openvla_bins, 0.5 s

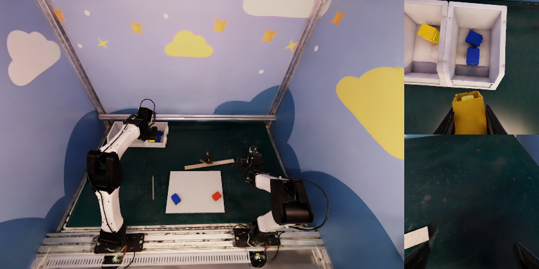R 267 160 983, 11 -16 98, 98 17 -8, 97. L -294 9 979, -5 21 98, 100 -6 6, 35. Camera 891, 3 -67 -74

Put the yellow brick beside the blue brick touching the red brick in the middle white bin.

128 128 128 128 128 128 254 77 102 138 127 129 134 79
